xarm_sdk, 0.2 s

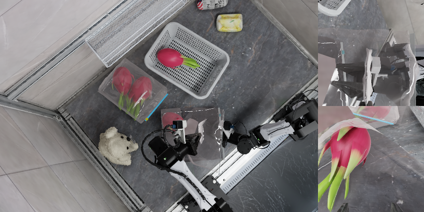R 196 72 68, 84 43 -32, 34 -89 -30, 46. L 225 156 226, -6 -90 -44, -46 -36 81, 2. Camera 305 304 1351, 11 -9 -99, -65 -76 0
right.set_servo_cartesian([196.0, 71.6, 67.8, -137.2, -64.2, -18.8])
right.set_gripper_position(416)
left.set_servo_cartesian([225.4, 156.4, 225.5, 118.3, -23.0, -15.9])
left.set_gripper_position(18)

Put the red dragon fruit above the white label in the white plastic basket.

right.set_servo_cartesian([192.4, 98.7, 74.5, -122.2, -63.0, -36.5])
right.set_gripper_position(419)
left.set_servo_cartesian([225.5, 156.2, 225.7, 118.2, -23.0, -15.8])
left.set_gripper_position(0)
